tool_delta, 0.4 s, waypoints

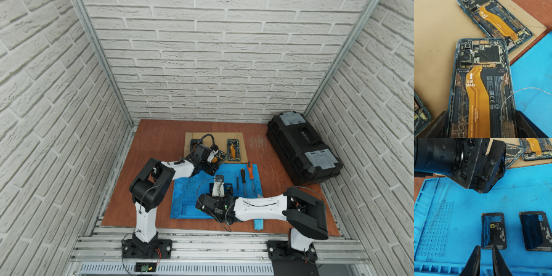R 49 818 348, -10 64 76, 99 14 1, 16. L 43 849 522, 46 73 50, 76 -5 -64, 78. Camera 894, 1 77 64, 100 -2 0

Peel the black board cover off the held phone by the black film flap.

R530554461499503502524 L547487509531511477459
